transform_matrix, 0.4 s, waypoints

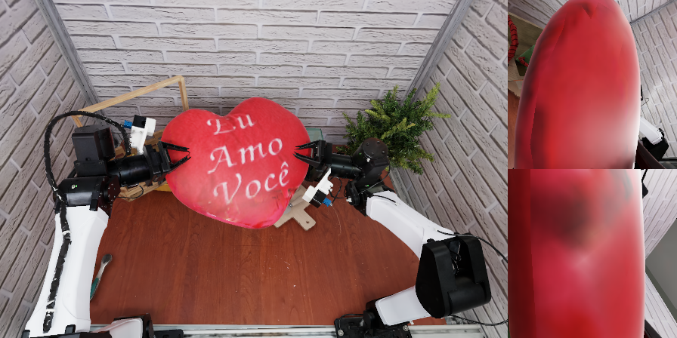R 339 -85 350, 19 98 8, -25 -3 97, 62. L 311 170 389, 46 -86 -23, -33 -41 85, 65. Camera -129 61 883, 63 -7 -77, -7 -100 4
right matrix: -0.950 -0.250 0.189 0.339 0.203 -0.030 0.979 -0.085 -0.239 0.968 0.079 0.350; gripper: 0.062
left matrix: 0.826 -0.329 0.458 0.311 0.314 -0.406 -0.858 0.170 0.468 0.853 -0.232 0.389; gripper: 0.065

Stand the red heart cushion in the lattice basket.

right matrix: -0.683 -0.722 0.115 0.418 0.256 -0.088 0.963 -0.032 -0.685 0.687 0.245 0.440; gripper: 0.023
left matrix: 0.452 -0.720 0.526 0.367 0.257 -0.459 -0.850 0.220 0.854 0.520 -0.023 0.483; gripper: 0.024
